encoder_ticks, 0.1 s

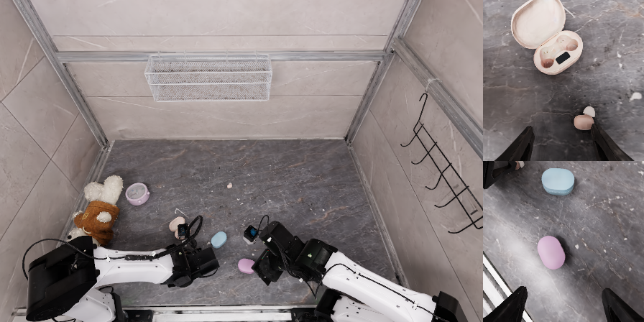R joints 51 54 35 -42 0 -1, 149 -124 108, 31 37 -87, 77 -63 0, 76. L joints -65 89 38 -35 -37 -71, 190 129 27, 56 19 -80, 16 -98 -12, 60. Camera -122 -53 891, 64 -1 -77, -1 -100 0
2625,2668,2450,1568,2052,2041,76,1311,3061,2485,1648,1631,1241,60

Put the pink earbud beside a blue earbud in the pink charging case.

2625,2668,2450,1568,2052,2041,76,1256,3058,2443,1771,1493,1217,54
